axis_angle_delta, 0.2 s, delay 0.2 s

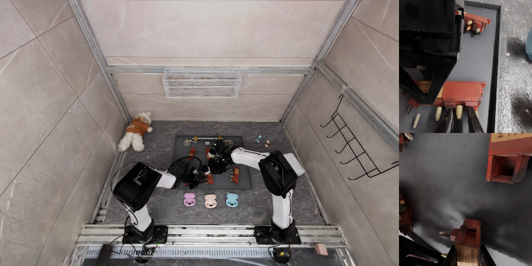R 310 -2 32, -4 49 -87, 16 -86 -49, 25. L 264 29 37, 17 -80 -58, -97 -22 2, 16. Camera -121 62 902, 64 0 -77, 0 -100 1

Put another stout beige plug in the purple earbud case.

right position: 0.0 0.0 0.0; rotation: 0.97 0.09 0.24 0.1; gripper: 1.8
left position: 0.0 -0.2 -0.1; rotation: -0.59 -0.76 -0.26 0.6; gripper: 1.6
